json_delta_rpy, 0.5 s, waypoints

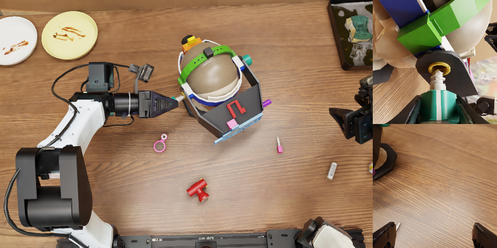R 296 -320 221, 69 33 -65, 43 -90 0, 65. L 347 81 156, 9 -96 -26, -42 -27 87, 28. Camera 36 34 888, 33 1 -94, -3 -100 -3

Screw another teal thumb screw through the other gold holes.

{"right": {"position": {"x": -0.1, "y": 0.6, "z": 0.0}, "rotation": {"roll": 0.0, "pitch": 0.0, "yaw": 0.1}}, "left": {"position": {"x": -0.5, "y": 0.0, "z": 3.3}, "rotation": {"roll": 0.5, "pitch": 0.0, "yaw": -0.5}, "grip": 0.00}}
